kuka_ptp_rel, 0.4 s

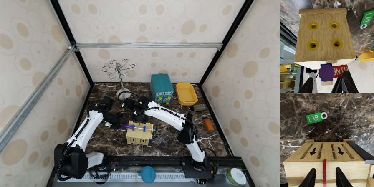R joints 62 125 127 -87 10 71, 228 67 168, 18 -1 -98, -15 -99 -2, 33. L joints -11 71 58 -69 40 -97, 190 161 179, -1 -65 -76, 99 -9 6, 44. Camera -137 68 883, 65 0 -76, 0 -100 1

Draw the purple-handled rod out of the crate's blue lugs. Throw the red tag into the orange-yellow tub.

R: PTP_REL {A1 0.01, A2 -0.69, A3 -3.75, A4 3.09, A5 0.06, A6 -0.06}
R: GRIP(31.7)
L: PTP_REL {A1 -2.01, A2 -0.09, A3 -2.03, A4 3.39, A5 -0.29, A6 -2.42}
